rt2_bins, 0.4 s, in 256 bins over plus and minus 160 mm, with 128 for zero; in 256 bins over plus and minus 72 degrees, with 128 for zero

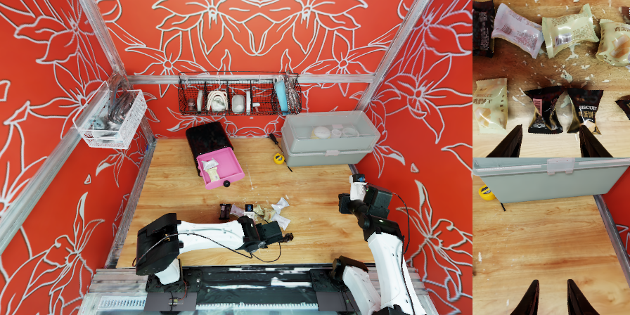R 265 -361 161, 76 -8 -64, -10 -100 0, 31. L 145 22 72, 41 -3 -91, -1 -100 3, 55. Camera -122 69 874, 64 0 -77, 0 -100 -1

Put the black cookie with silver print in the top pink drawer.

0 128 128 128 128 128 128 172 128 135 100 132 129 129 116
